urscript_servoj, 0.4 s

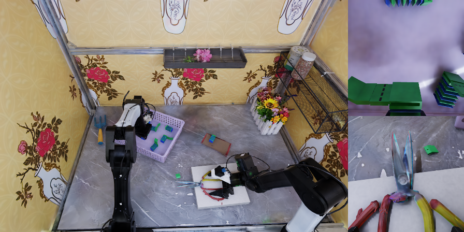R joints 29 101 30 21 -51 -41, 227 -39 40, 1 87 -49, 100 -1 0, 84. L joints 2 132 113 -69 4 20, 457 304 69, 4 -6 -100, -32 -95 5, 21. Camera -147 113 910, 67 3 -74, 4 -100 0
servoj([0.5047, 1.7648, 0.5312, 0.3740, -0.8877, -0.7129]) # right
rq_move(21) # right
servoj([0.0273, 2.3014, 1.9722, -1.2065, 0.0783, 0.3445]) # left
rq_move(196) # left

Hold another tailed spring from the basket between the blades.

rq_move(19) # right
servoj([0.0969, 2.0076, 1.7997, -1.3369, 0.4169, 0.2929]) # left
rq_move(210) # left
